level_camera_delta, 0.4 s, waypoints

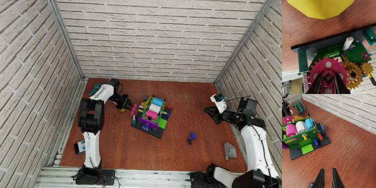R 385 654 408, -53 54 65, 78 0 63, 15. L -38 802 504, 68 73 -8, 42 -30 85, 22. Camera 905, 3 79 61, 100 -4 0

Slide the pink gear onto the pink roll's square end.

R499500499499499500499 L514488497498499491488
